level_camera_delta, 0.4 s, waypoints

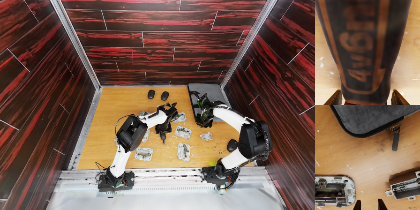R 302 784 412, -3 100 6, 93 5 -37, 20. L 46 842 392, -3 100 4, 99 2 13, 54. Camera 862, 1 80 60, 100 -1 0

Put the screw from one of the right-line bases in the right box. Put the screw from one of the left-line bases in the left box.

R500500500500500500499 L502450500499500500501
